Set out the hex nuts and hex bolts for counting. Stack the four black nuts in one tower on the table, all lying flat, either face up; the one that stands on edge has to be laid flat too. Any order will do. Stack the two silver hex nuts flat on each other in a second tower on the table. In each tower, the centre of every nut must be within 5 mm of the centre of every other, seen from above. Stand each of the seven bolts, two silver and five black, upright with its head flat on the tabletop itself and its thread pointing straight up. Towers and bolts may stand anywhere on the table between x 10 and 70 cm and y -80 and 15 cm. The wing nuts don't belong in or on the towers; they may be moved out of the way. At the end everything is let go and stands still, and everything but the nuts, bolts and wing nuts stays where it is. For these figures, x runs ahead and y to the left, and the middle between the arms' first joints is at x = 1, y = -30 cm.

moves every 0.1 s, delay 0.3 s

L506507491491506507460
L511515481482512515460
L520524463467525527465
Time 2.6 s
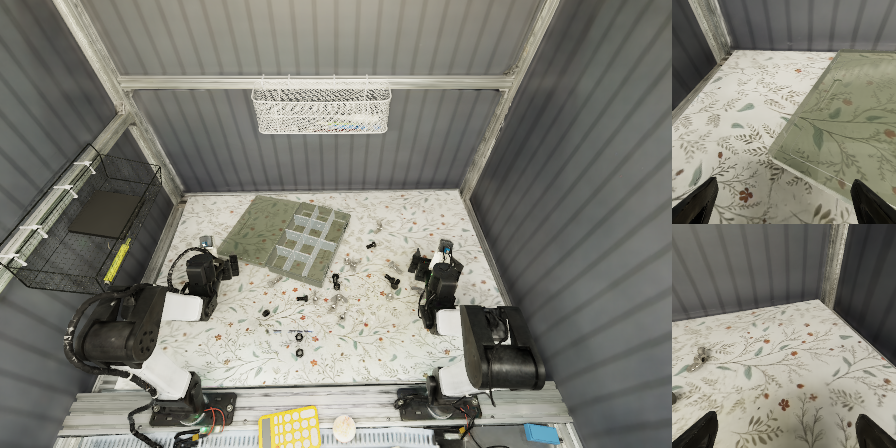C550 R573692376524526594597504475094 L401702384480540589598508518095

L527530448457536537485
L531525446456542540492
L531518449460545540500
L528507455465546538500
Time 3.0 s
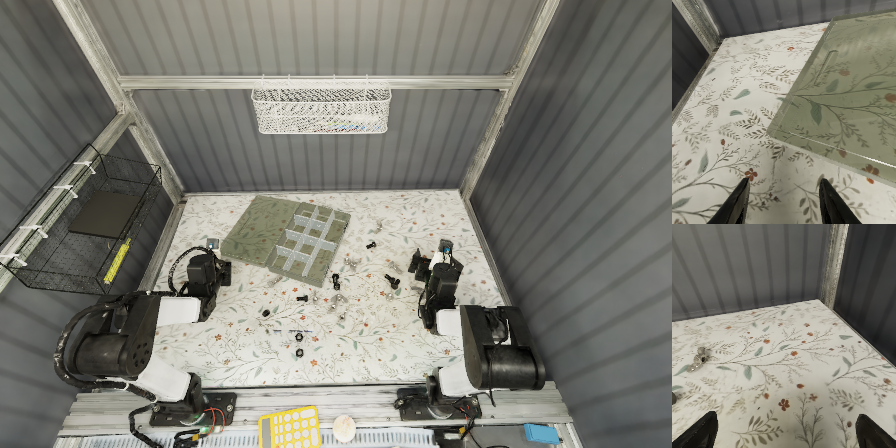C550 R573692376524526594597504475094 L404705379483553583597525504046

L527501457469547536500
L526498459471548535500
L525497460472548534500
L524496460473549533500
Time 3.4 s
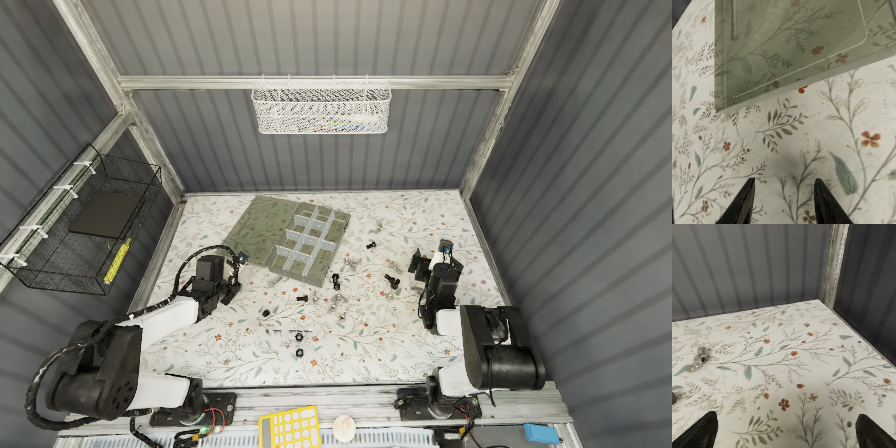C550 R573692376524526594597504475094 L414709366491575566572550453042

L522495461474550532500
L521496461474550532500
L520497461473551532500
L520500461473551531500
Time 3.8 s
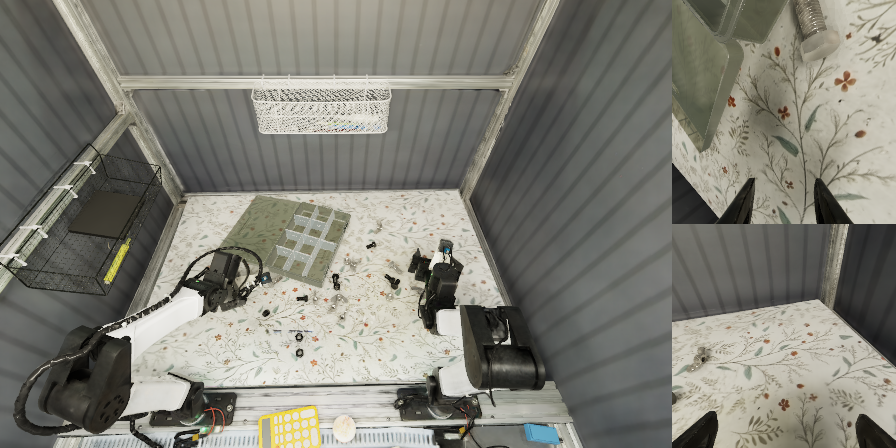C550 R573692376524526594597504475094 L424707356495586550523550416042

L518500461473551530500
L518501464475548527500
L518501468477545525500
L517504478484533518500
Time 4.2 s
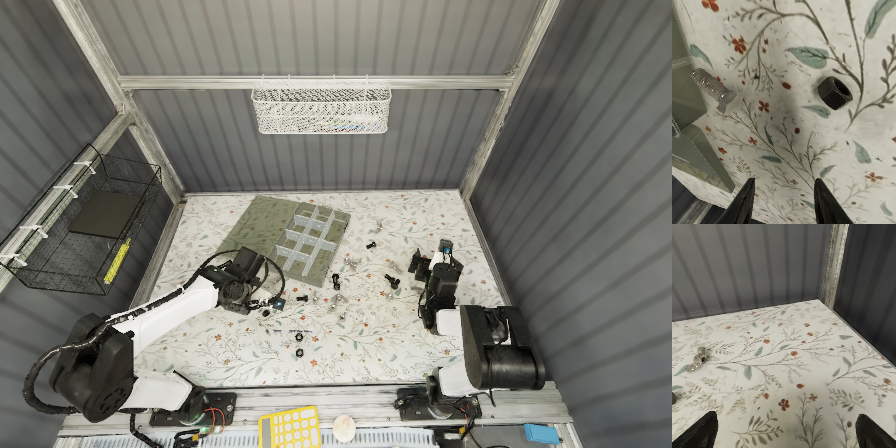C550 R573692376524526594597504475094 L433705349492593537472533410042

L515506486490522512500
L506504491493511508500
L500501493495506506500
L496498494496503505500
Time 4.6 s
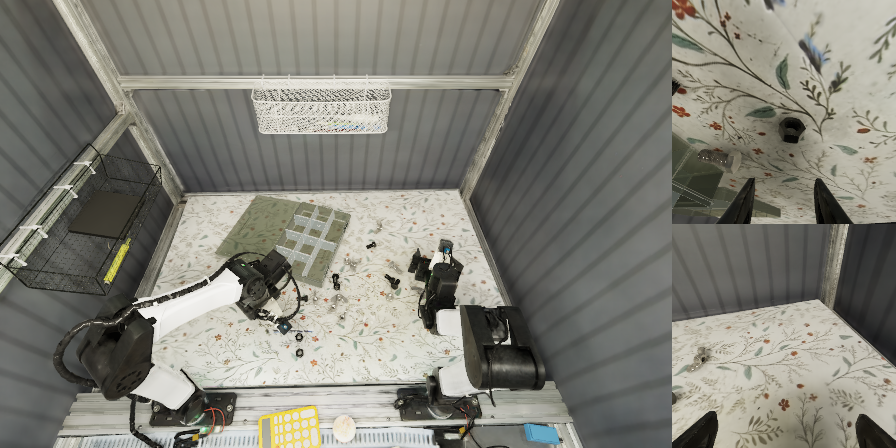C550 R573692376524526594597504475094 L444706342486596525428508431042

L494498493497502504500
L494498493497502504500
L494498493496501504500
L495498493497501504500
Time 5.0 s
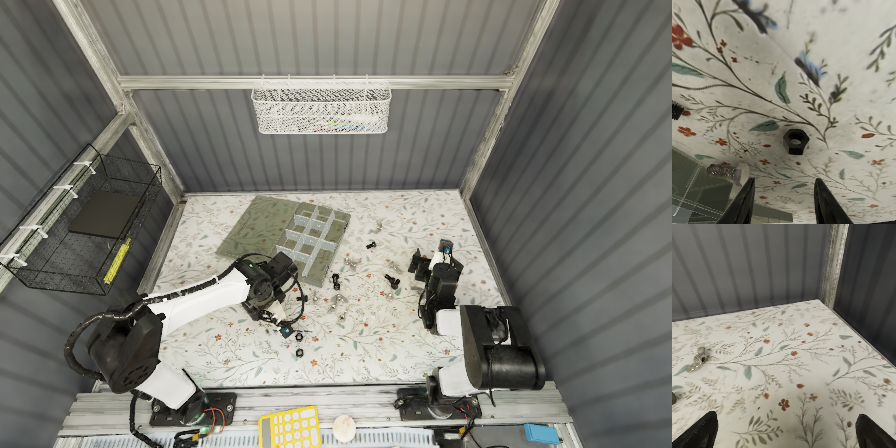C550 R573692376524526594597504475094 L446707342486596524424505435042

L497498495497501503500
L498500496
L498501498
hold
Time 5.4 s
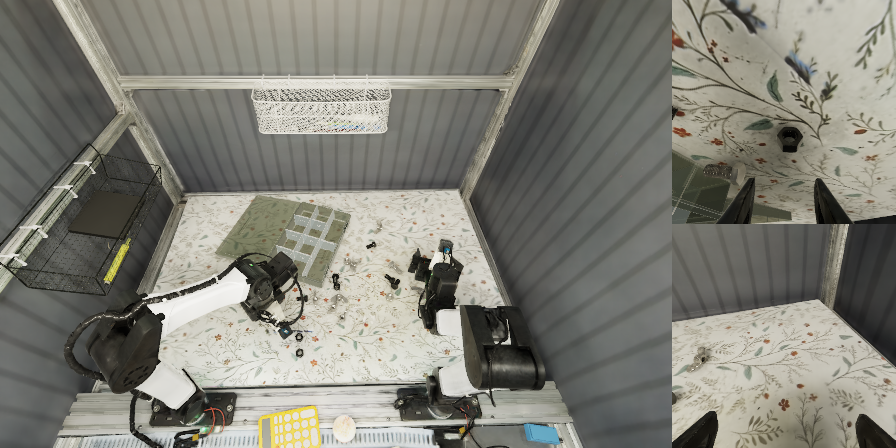C550 R573692376524526594597504475094 L445707341484596522423502436042

hold
hold
hold
hold
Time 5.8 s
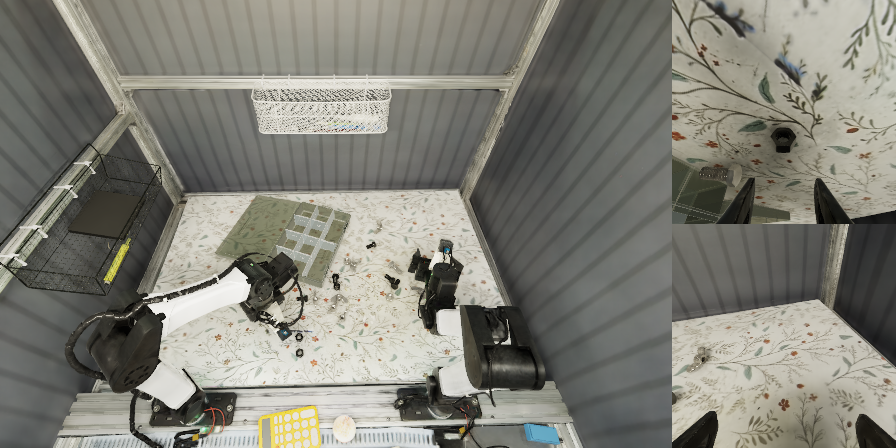C550 R573692376524526594597504475094 L444707340482596521423499436042

L504507505503501499500
L507515509505502498500
L506521507504502498500
L502525502
L500522499
L500519498501501500500
L499516498500500501500
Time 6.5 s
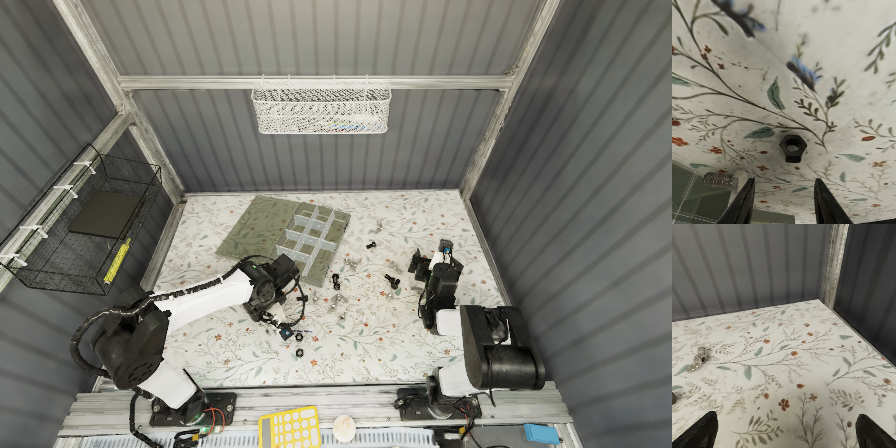C550 R573692376524526594597504475094 L445710341483596523422501437042

L498514497
L497510496
L497507496
L498505497
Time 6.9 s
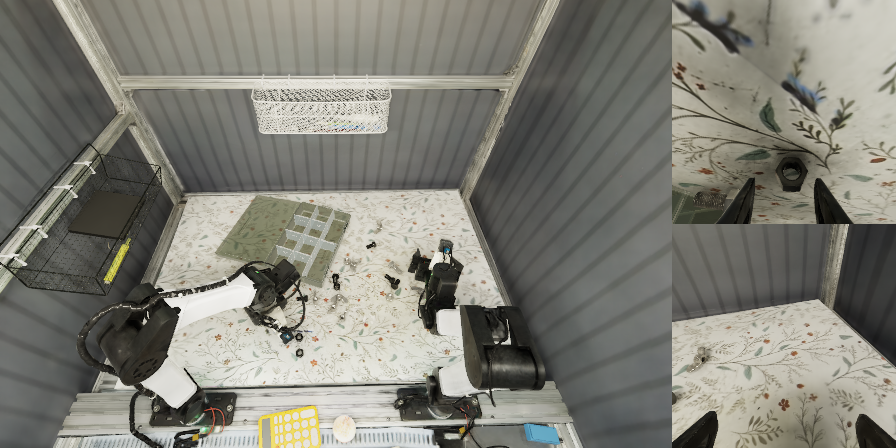C550 R573692376524526594597504475094 L445715341483596523422501438042

L499504497
L498505497
L499503497
hold
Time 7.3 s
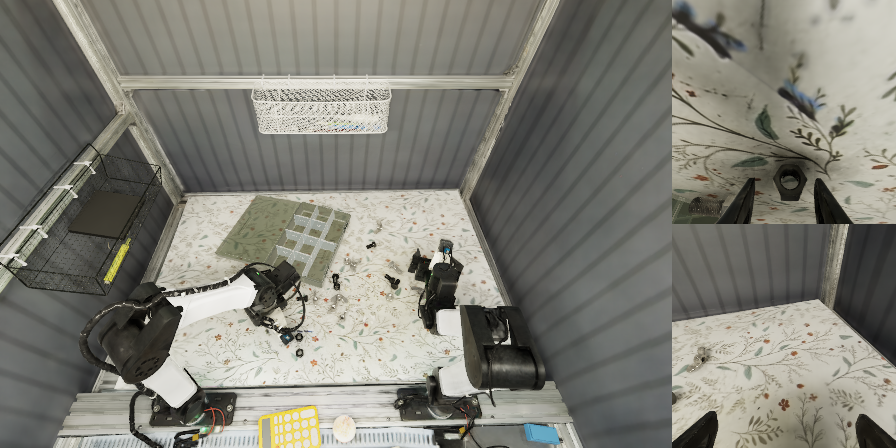C550 R573692376524526594597504475094 L445716341483596523422501438042

hold
hold
hold
hold
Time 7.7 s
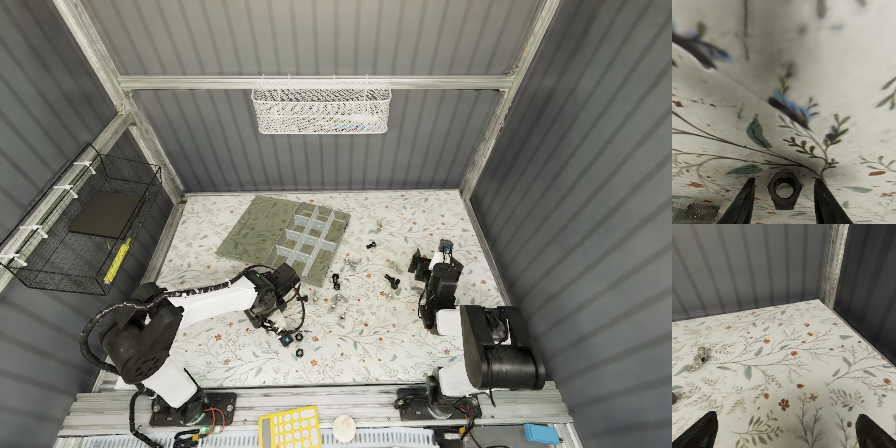C550 R573692376524526594597504475094 L445717340482596523421500438042

L500500500499500500460
L500500500499500500460
L500500500499500500478
L500500500499500500478
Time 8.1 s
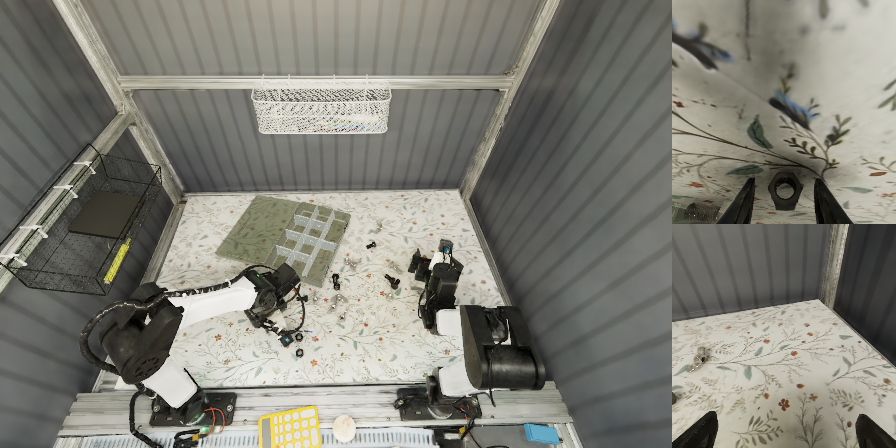C550 R573692376524526594597504475094 L445717340482596523421500438032

L500500500499500500478
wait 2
L498487498498500501490
L496473496498500502490
L522466494499487484490
L547463492501473466490
L570470487497462450490
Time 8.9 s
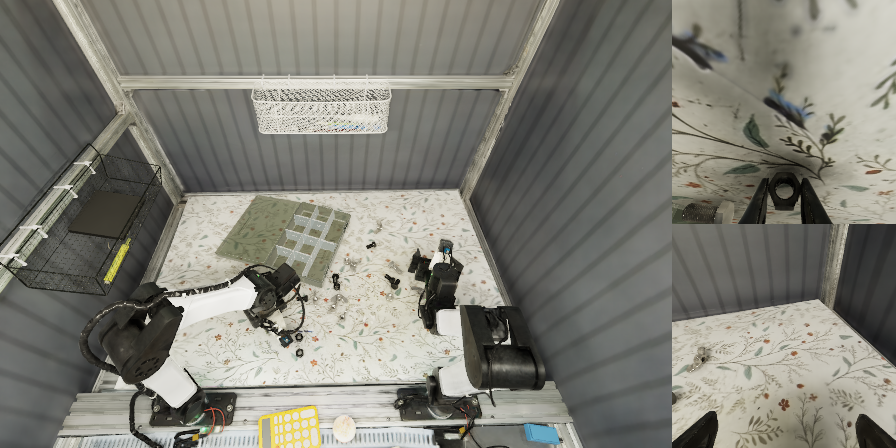C550 R573692376524526594597504475094 L444716340481596522421498438023

L586476483492458442490
L592481483485460439490
L592483481480464438490
L590481482475470440490
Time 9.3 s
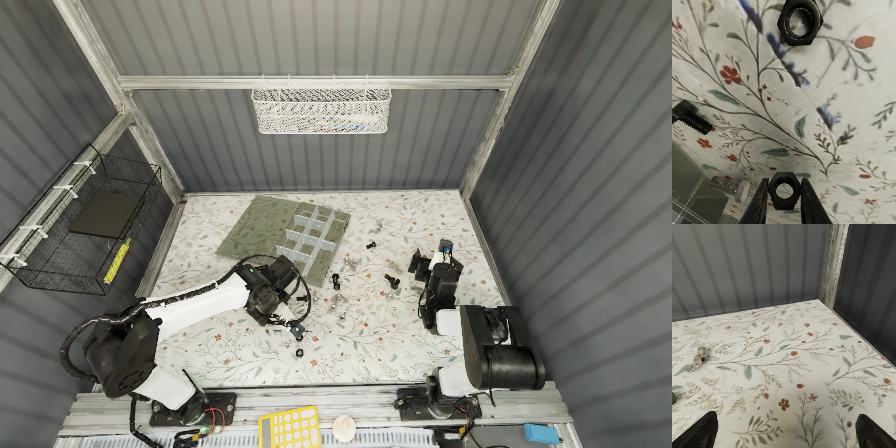C550 R573692376524526594597504475094 L455708337503598519440518422023

L590476483473476441490
L576481487477483453490
L560491490480489464490
L533507492488496481490
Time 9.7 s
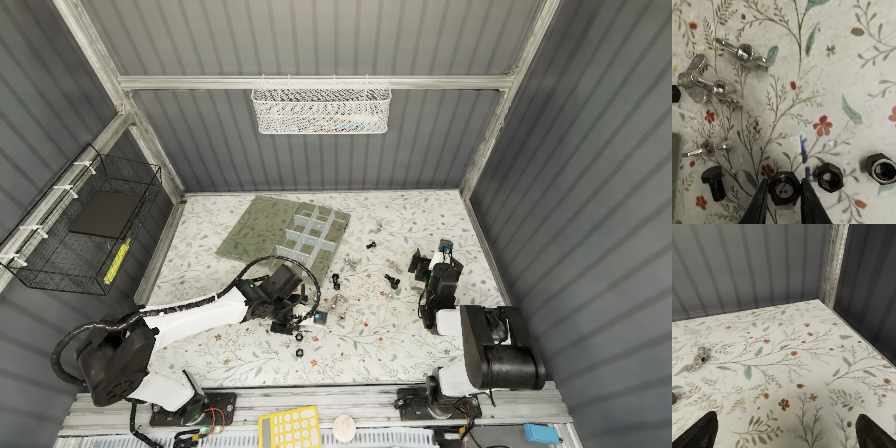C550 R573692376524526594597504475094 L477708329545589510484519403023

L512518494495500492490
L504515495499502497490
L503512496500503498490
L506503498502503496490
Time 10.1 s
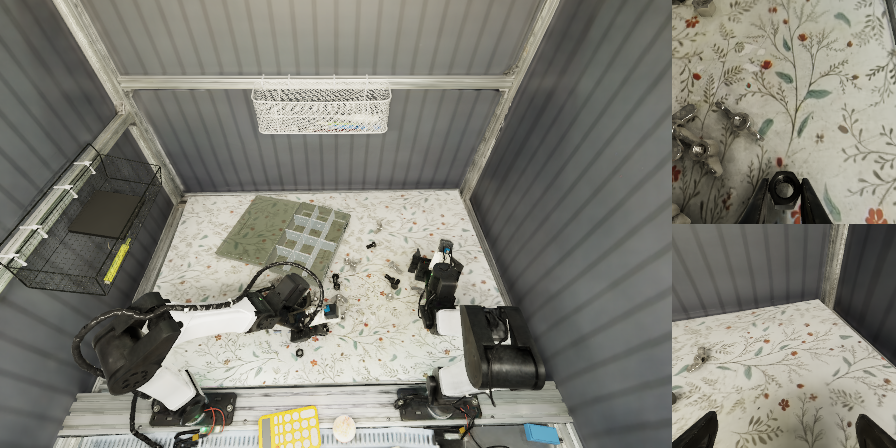C550 R573692376524526594597504475094 L489712325565576501500501400023

L507499500503503495490
L506499499502502496490
L505499499502502496490
L505499499502502496490
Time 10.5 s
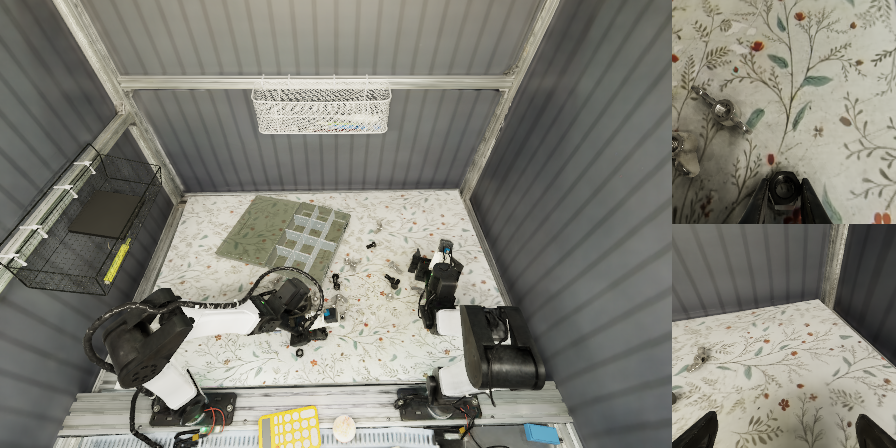C550 R573692376524526594597504475094 L489716324564577499500498400023

L505499499502502497490
L504499498501502497490
L503499498
L502499499
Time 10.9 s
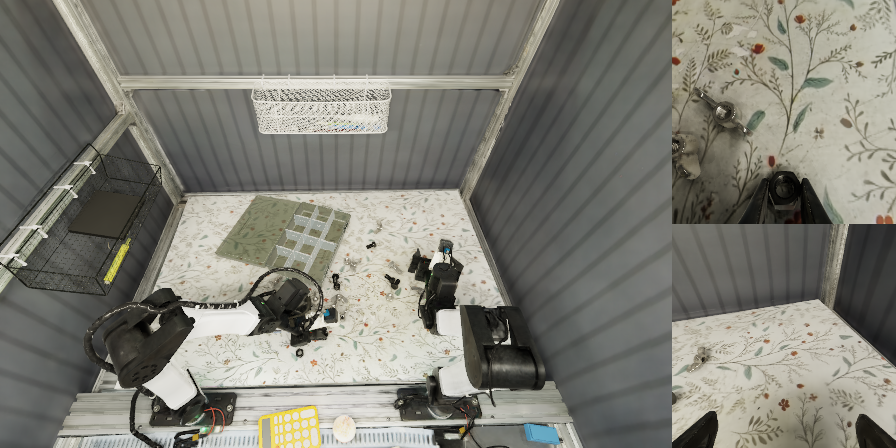C550 R573692376524526594597504475094 L489716324564576499500499400023

hold
hold
hold
hold
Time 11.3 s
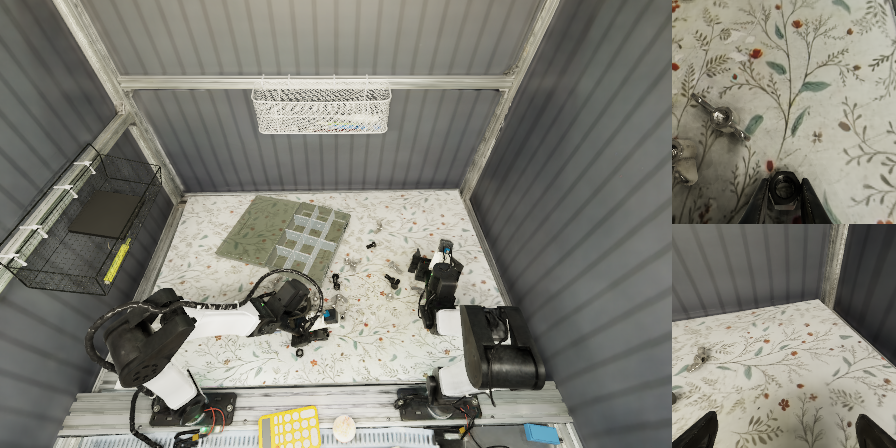C550 R573692376524526594597504475094 L490716324566575499499500400023

L500499500500500500514
L500499500500500500514
L500499500500500500513
hold
hold
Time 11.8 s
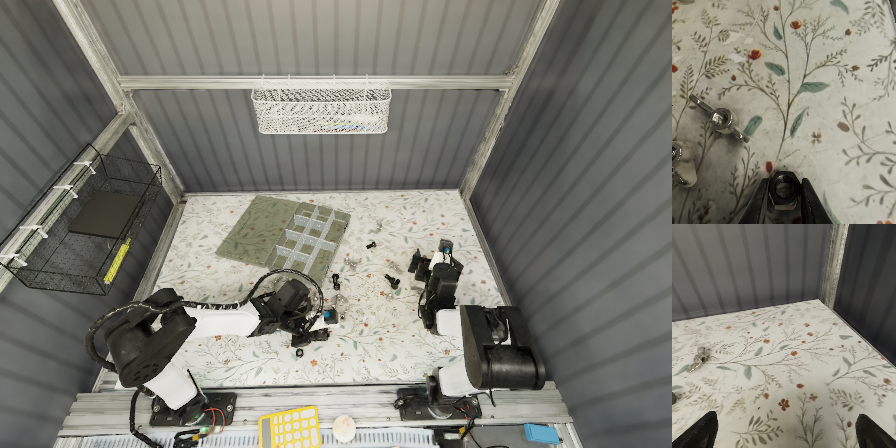C550 R573692376524526594597504475094 L490716324566575499499500400029

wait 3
L498489498499500501500
L496479497498500503500
L485472503497505501500
L476466512497510497500
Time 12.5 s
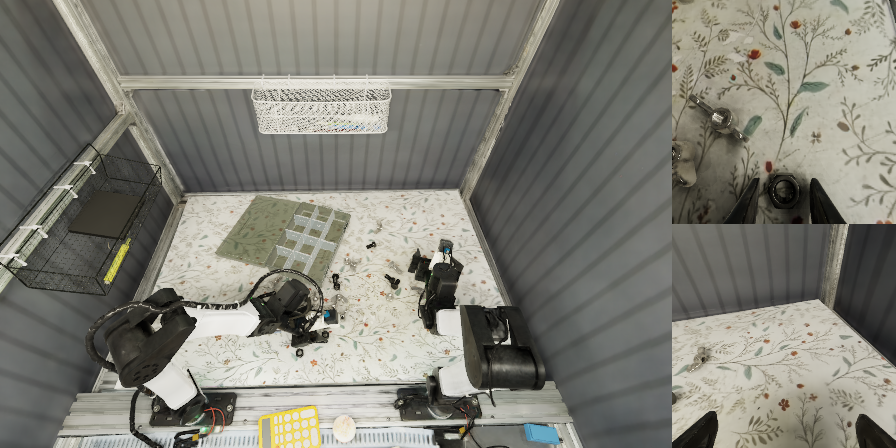C550 R573692376524526594597504475094 L490717324566575499499499400036

L463469529498511492500
L455474540499510488500
L456477548504508484500
L461481553507506481500
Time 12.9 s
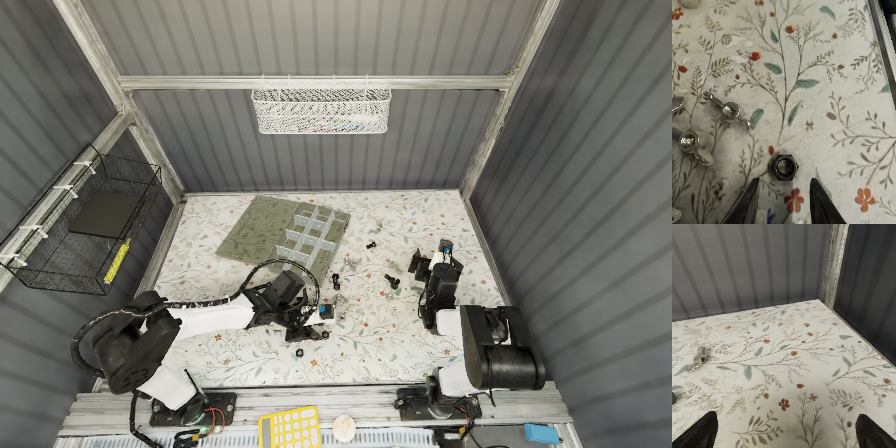C550 R573692376524526594597504475094 L485710326565575494495496400036

L468495544504500487500
L473504535501496492500
L486503518499497496500
L495499509500499497500
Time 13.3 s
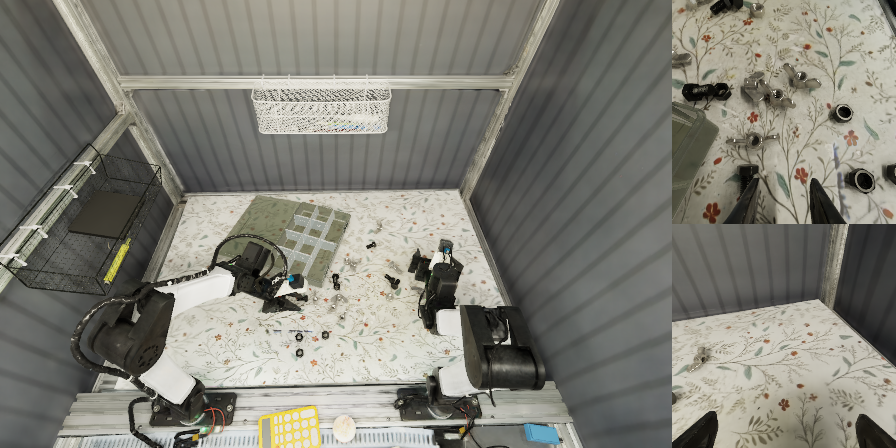C550 R573692376524526594597504475094 L469705345575566497495500400036

L500494506501500497500
L501494505501500497500
L500494505
L500494505
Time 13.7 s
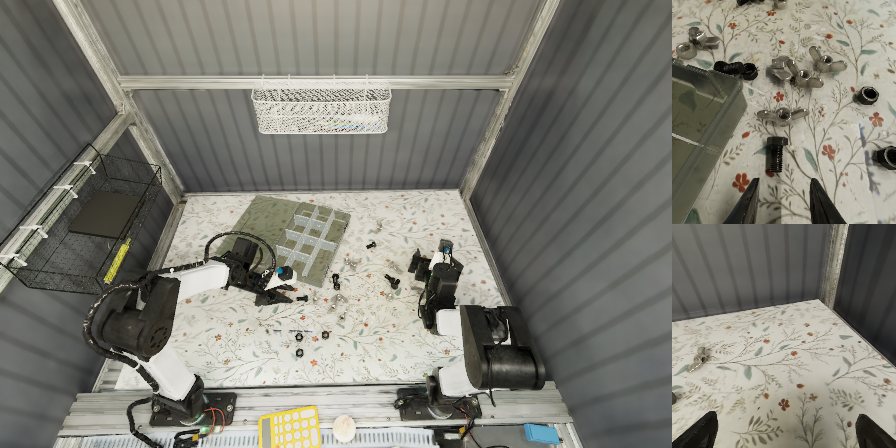C550 R573692376524526594597504475094 L464708350577564498499499400036

L500495505
L500497503
hold
hold
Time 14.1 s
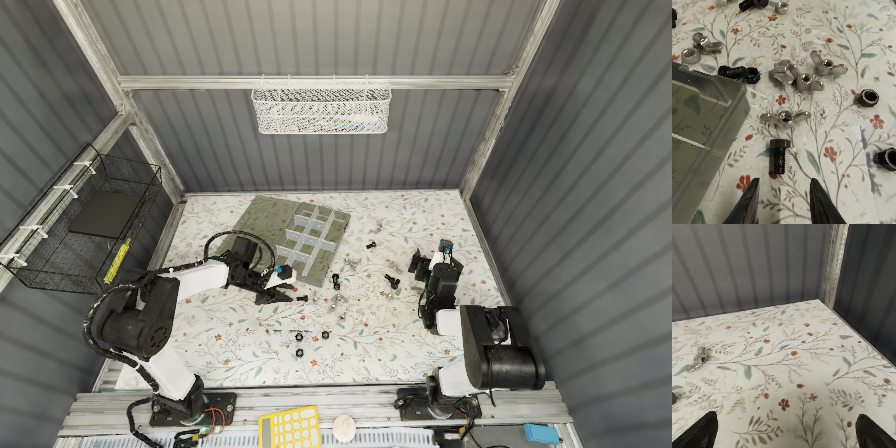C550 R573692376524526594597504475094 L465707351578563499498500400036

hold
hold
hold
hold
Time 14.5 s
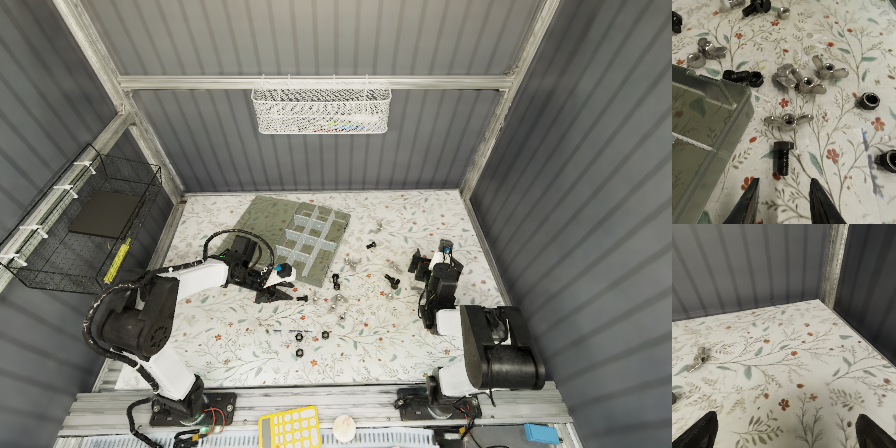C550 R573692376524526594597504475094 L465706352578562499499500400036

L503508504502501500493
L506514509504501499493
L509520508503501499500
L511520505503501499500
L511517501
L510516496500500500500
L508515492
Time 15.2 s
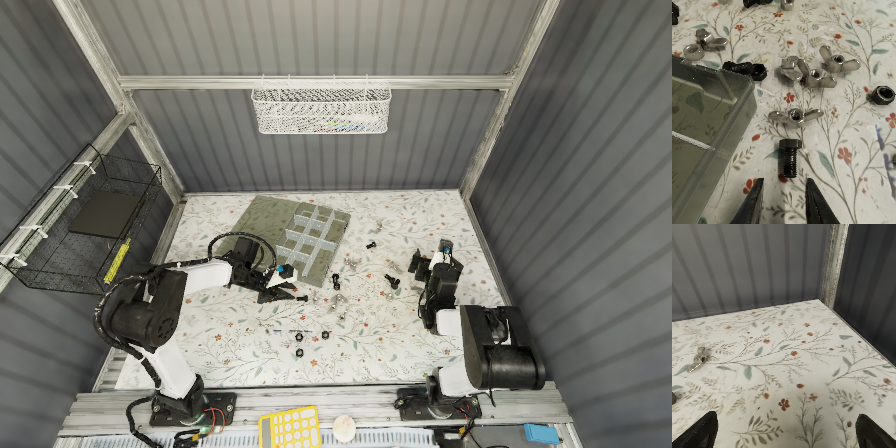C550 R573692376524526594597504475094 L465710354579562499498501400030

L505515491497500501500
L503512492497500501500
L502509493497500501500
L502506493
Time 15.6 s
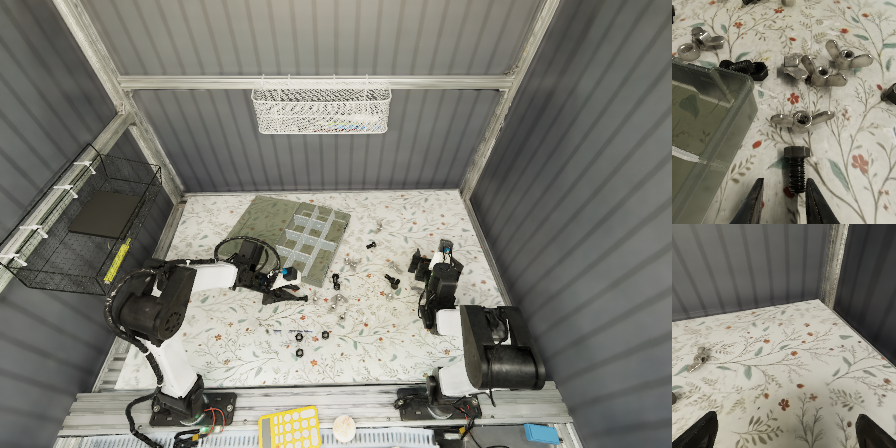C550 R573692376524526594597504475094 L468714354579561500497503400030

L502505493
L502505493
L502505493
L501505494
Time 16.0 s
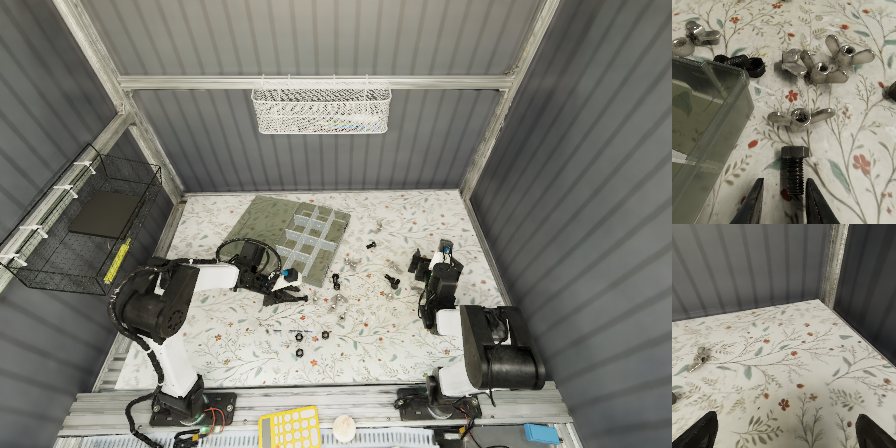C550 R573692376524526594597504475094 L468715354579561499497502400030

L500503496
L500502499
hold
hold
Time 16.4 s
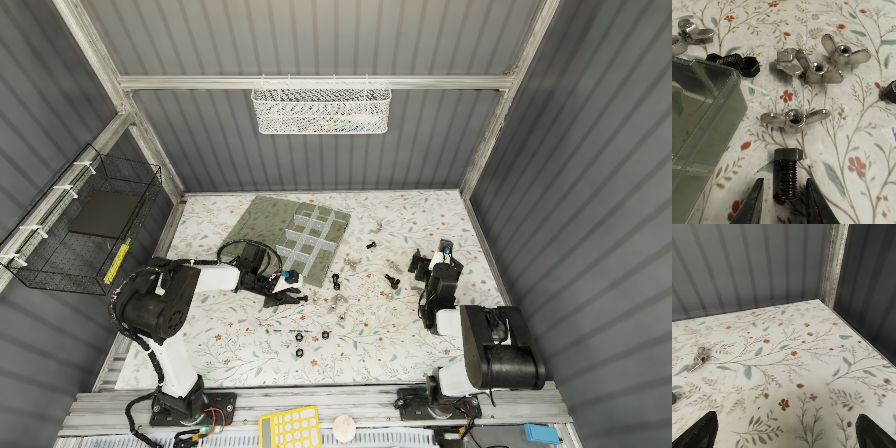C550 R573692376524526594597504475094 L469716353579561498497501400030

hold
hold
L499501500500500501471
L499501500500500501471
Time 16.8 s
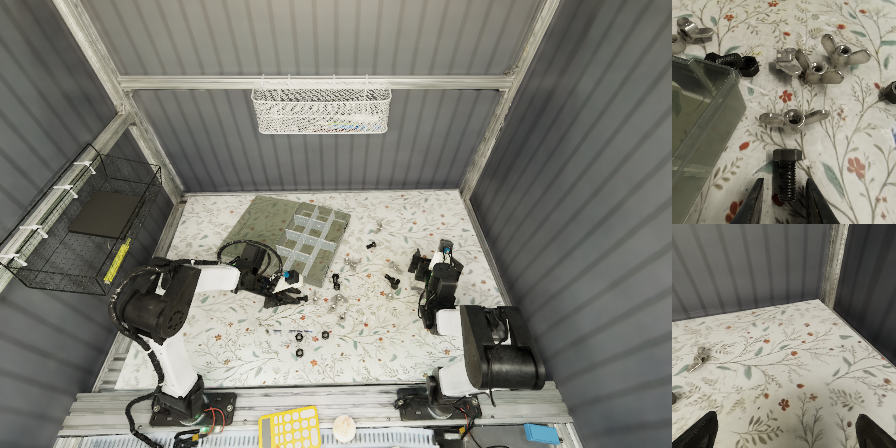C550 R573692376524526594597504475094 L469716352579561498497500400030

L499501500500500501489
L499501500500500501490
L499501500500500501490
hold
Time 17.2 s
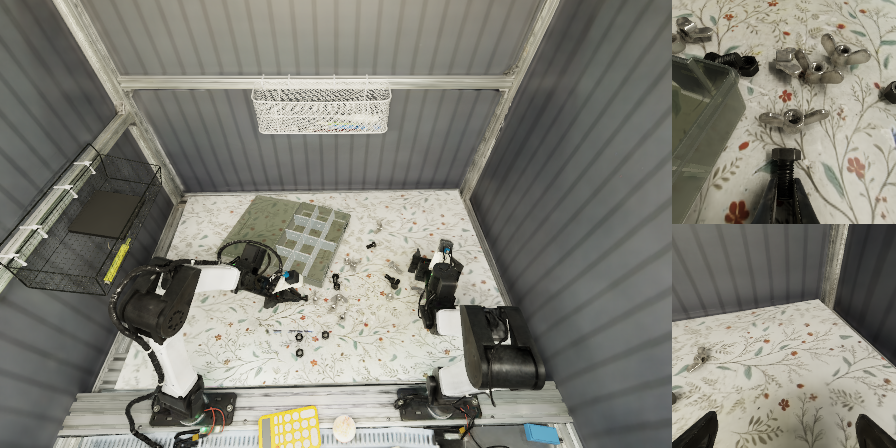C550 R573692376524526594597504475094 L469716352579561498497500400012

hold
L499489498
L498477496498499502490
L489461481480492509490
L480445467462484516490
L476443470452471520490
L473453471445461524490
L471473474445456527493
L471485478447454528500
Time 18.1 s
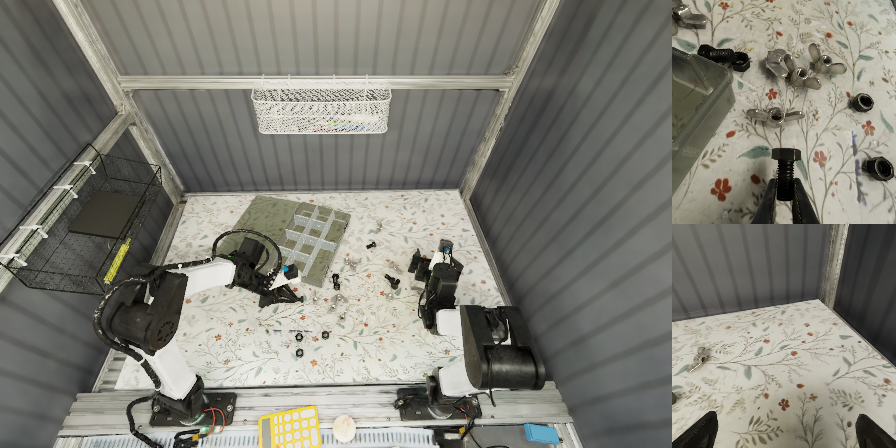C550 R573692376524526594597504475094 L466707348573568491506481402010

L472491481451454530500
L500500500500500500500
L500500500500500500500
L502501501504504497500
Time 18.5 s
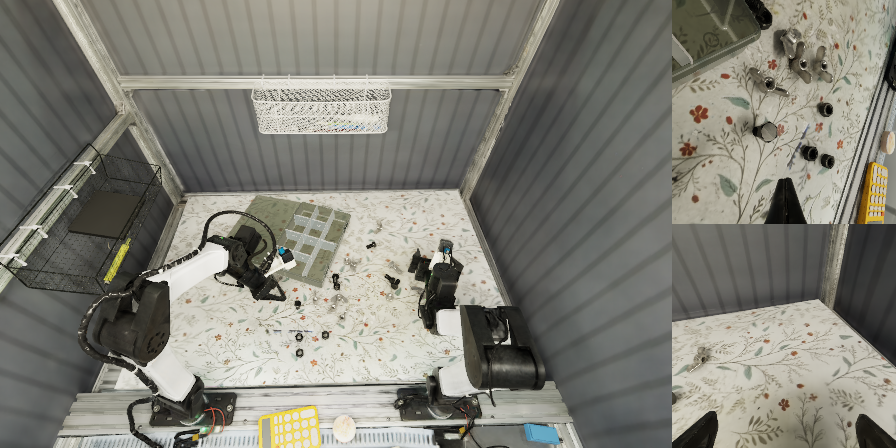C550 R573692376524526594597504475094 L460698343560578481549446431000

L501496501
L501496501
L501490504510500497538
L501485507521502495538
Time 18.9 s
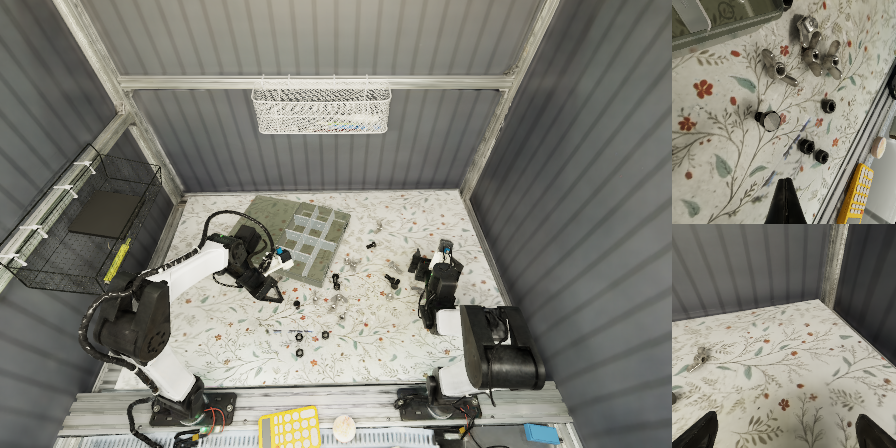C550 R573692376524526594597504475094 L458699342558579480554445437000

L503471515542504490525
L505457526560506487500
L509452530567505484500
L511453533566504483500
L517469532556501484500
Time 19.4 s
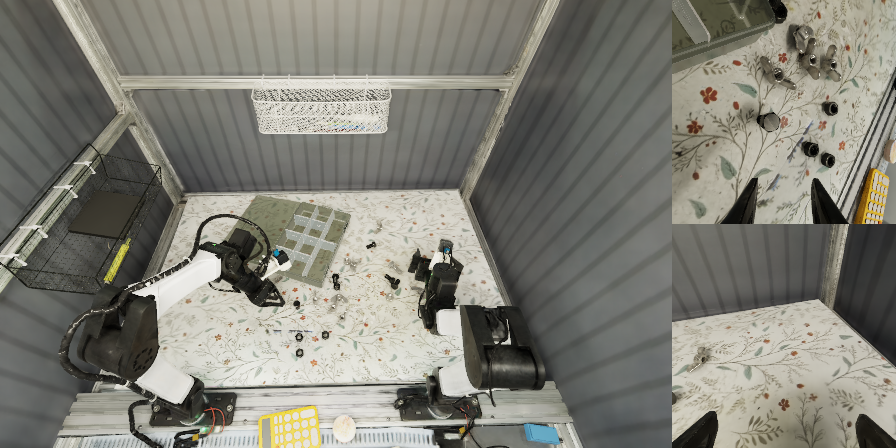C550 R573692376524526594597504475094 L458697341561579494551455427038

L522481533548500485500
L525498529534500488500
L525508526524499491500
L520515520513498494500
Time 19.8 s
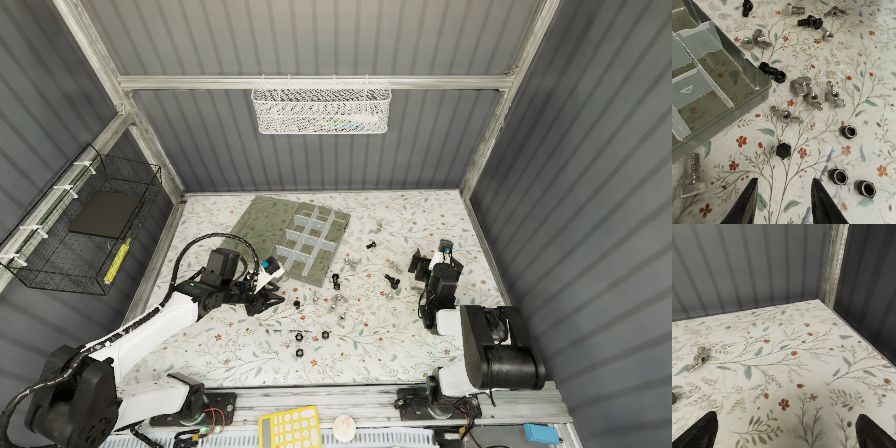C550 R573692376524526594597504475094 L460692344572564529544491410038

L516518512506498497500
L511513510504498498500
L508510508503498498500
L506506507503498498500
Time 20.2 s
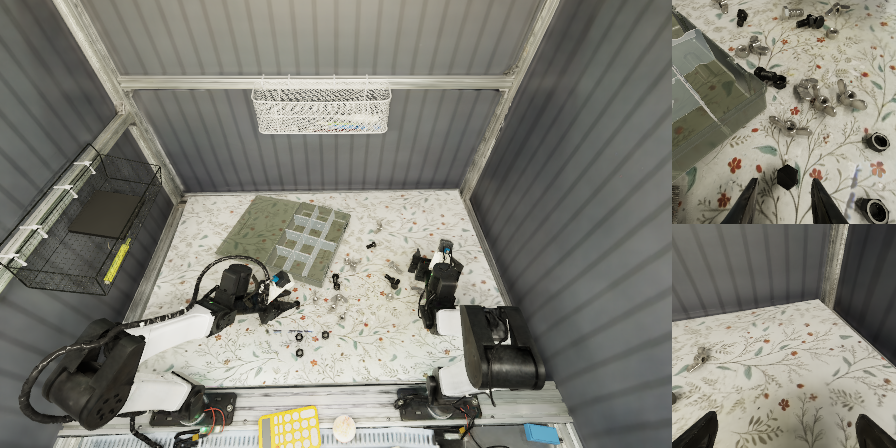C550 R573692376524526594597504475094 L466704345574558533541500409038

L505503506502499498500
L505496508504499498500
L504492509505499497500
L505488510506499497500
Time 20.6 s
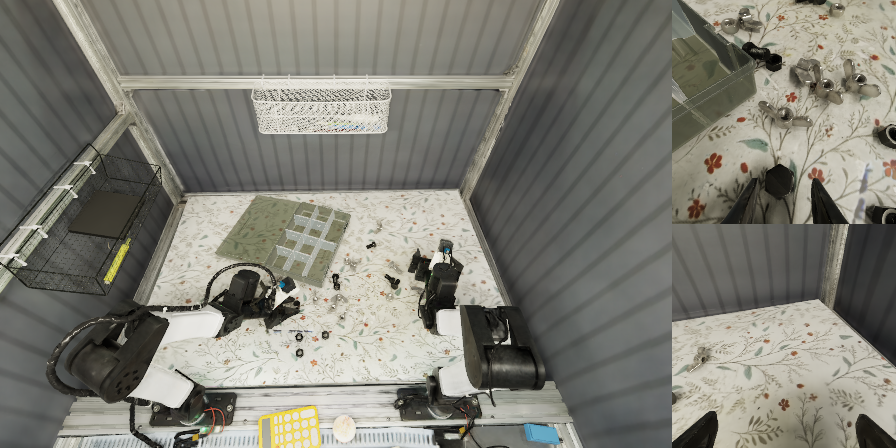C550 R573692376524526594597504475094 L467712344573561531541497409038

L504488510506499496500
L504488509506499497500
L504488509506499497500
L503490508505499497500
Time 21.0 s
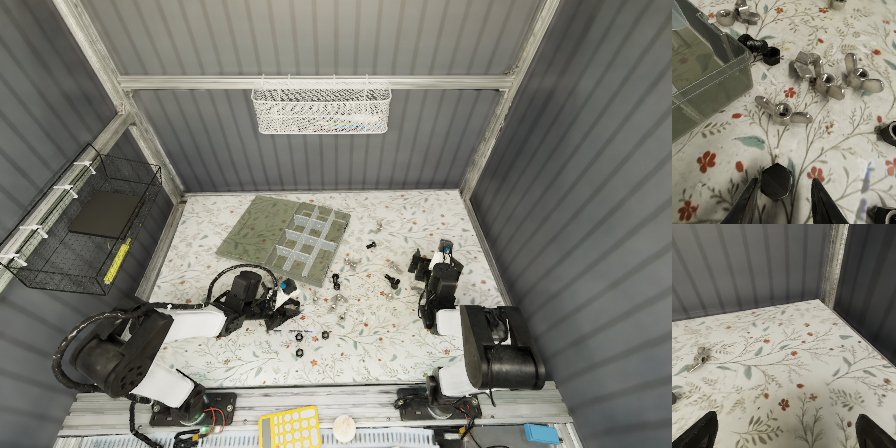C550 R573692376524526594597504475094 L467714344572562530541496409038

L503492506504499498500
L502494504503499498500
L501496502
L500498501
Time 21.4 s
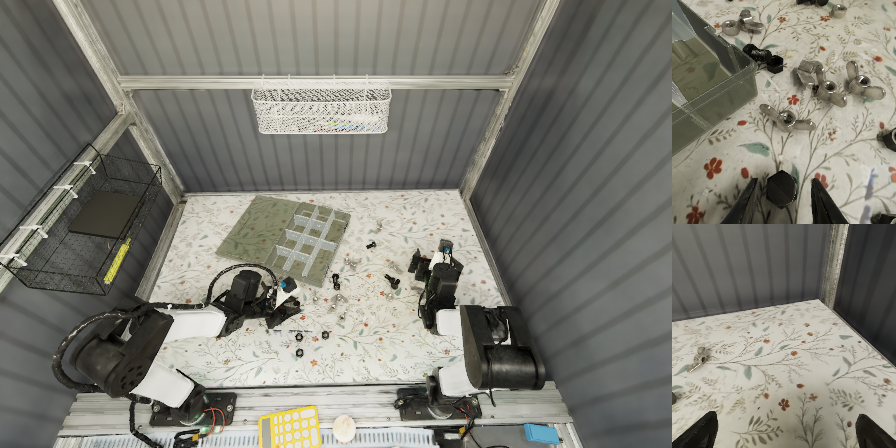C550 R573692376524526594597504475094 L468712345573560532542498409038

hold
hold
hold
L499502499499500500463
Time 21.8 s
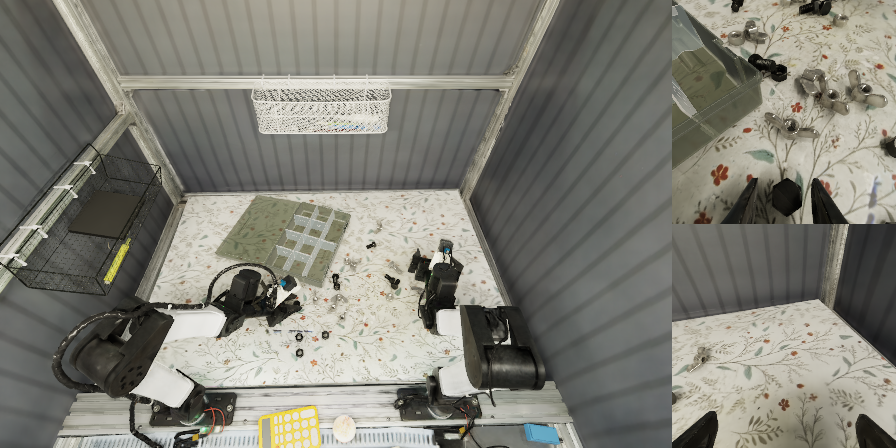C550 R573692376524526594597504475094 L469711346574558534542500409038

L499503499499500500463
L499503499500500500483
L499503499500500500483
L497495495496500502483
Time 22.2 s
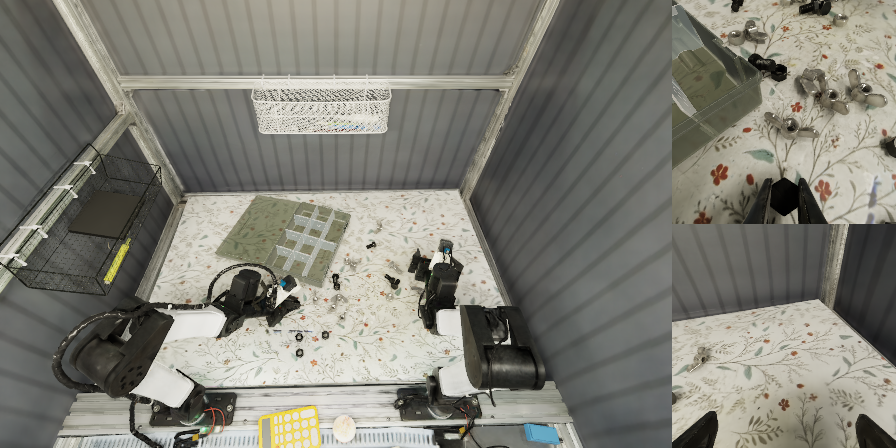C550 R573692376524526594597504475094 L469711346574558534542500409019

L495487491493500504490
L482498479481499519490
L472510471472498532490
L468514471469499542490
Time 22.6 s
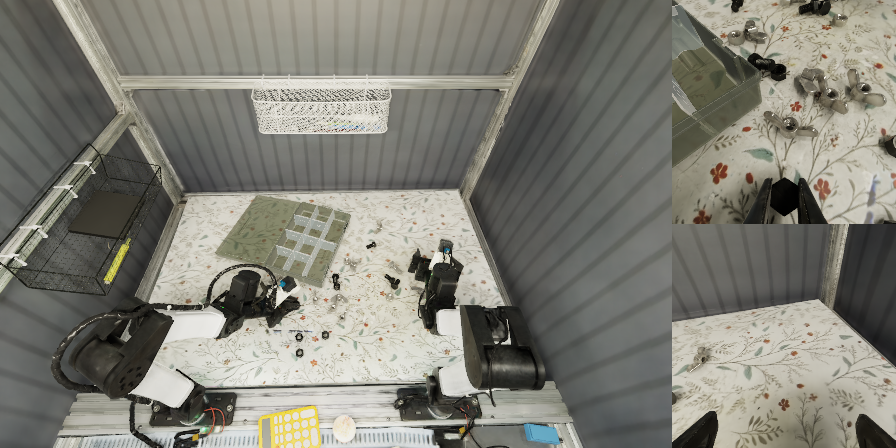C550 R573692376524526594597504475094 L468711345573559534542499409019

L463517468469501547490
L463512472472505550490
L463508476475507551490
L465503480477511551490
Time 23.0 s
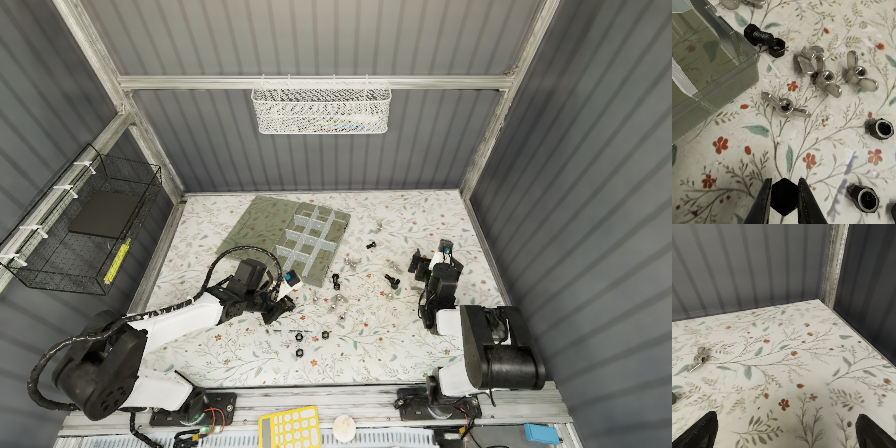C550 R573692376524526594597504475094 L465707343557579523545494411019

L465499482478514552490
L466498485479516552490
L467496487480518552490
L478503491485517541490
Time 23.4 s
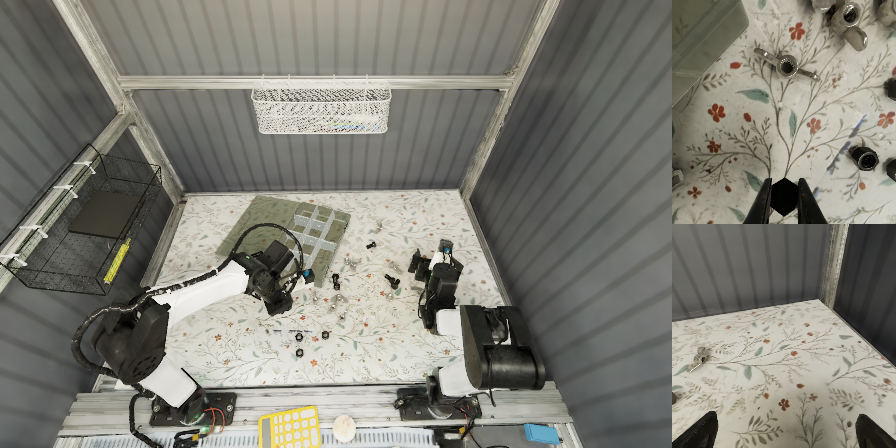C550 R573692376524526594597504475094 L462707342519598505542496409019

L489508497489515531490
L495515499493509518490
L500519502497505508490
L494516497496503506490
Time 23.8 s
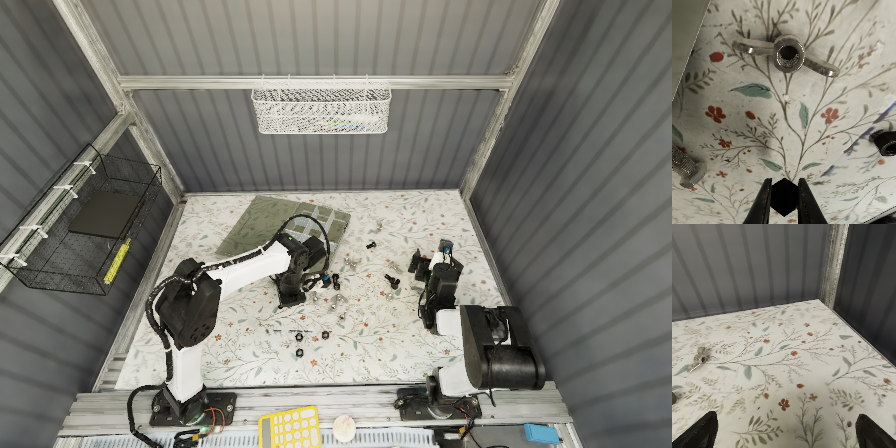C550 R573692376524526594597504475094 L462709345481598495528501404019

L491514493495502506490
L487512489493502508490
L485510487493502509490
L485507488493502508490
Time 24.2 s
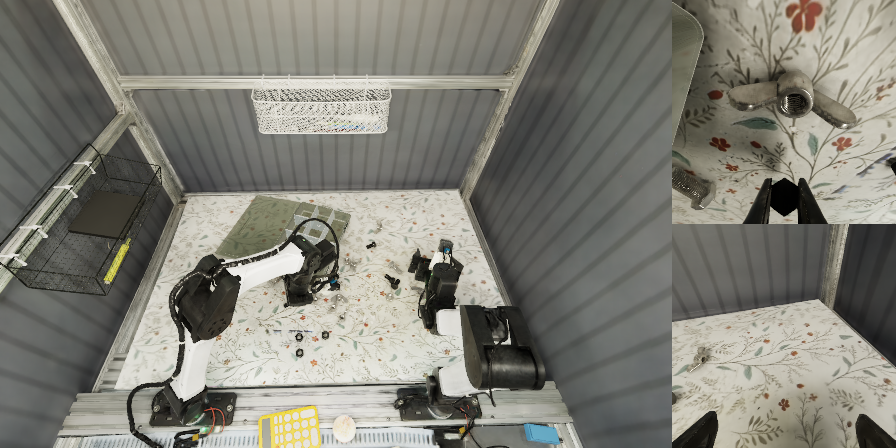C550 R573692376524526594597504475094 L466713347477597497524503403019

L486505488493502508490
L486505488493502508490
L486504488493502508490
L486503488493502508490
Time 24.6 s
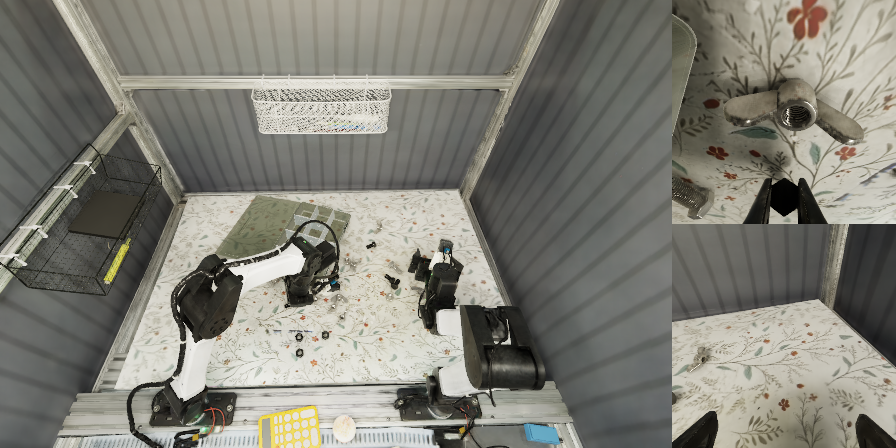C550 R573692376524526594597504475094 L466715347477597497524503403019

L488501490494502506490
L491499492496501505490
L494498495498500503490
L497499497
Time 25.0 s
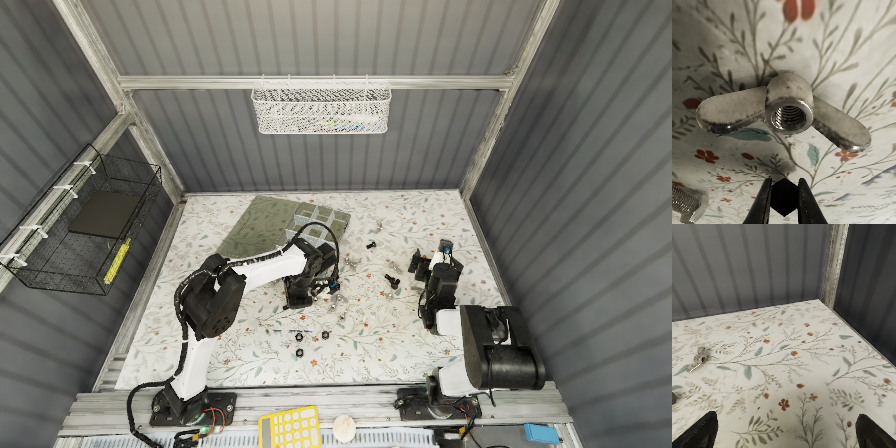C550 R573692376524526594597504475094 L464716346474596495523501403019

hold
hold
hold
hold
